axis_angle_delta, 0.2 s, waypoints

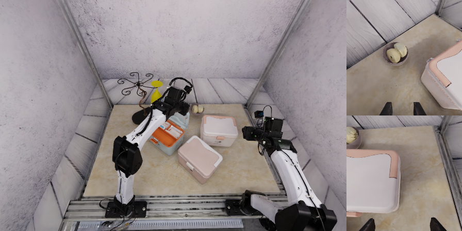R 329 -352 245, 76 -5 -65, -7 -100 0, 62. L 474 -15 291, 63 -52 -57, -64 -77 0, 22. Camera -121 75 900, 65 -2 -76, -2 -100 1

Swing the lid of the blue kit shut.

right rotation: 0.46 -0.55 0.69 0.1; gripper: 6.2
left position: -3.5 2.6 -2.3; rotation: 0.65 0.76 0.03 5.9; gripper: 2.1
